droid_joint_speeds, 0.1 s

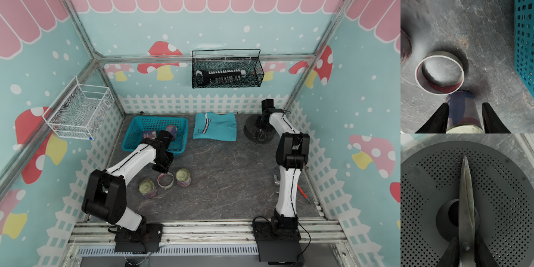R joints -2 134 116 -46 10 23, 557 -359 83, 41 -21 -89, -47 -88 -1, 16. L joints -20 88 62 -56 1 -90, 277 201 99, 13 -7 -99, 93 -33 14, 42. Camera -118 42 881, 62 -1 -79, -1 -100 1

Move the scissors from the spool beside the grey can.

[-0.01, -0.67, -0.46, 0.27, -0.43, 0.22, 1.00, 0.02, -0.27, -0.18, 0.16, 0.11, 0.06, 0.55]
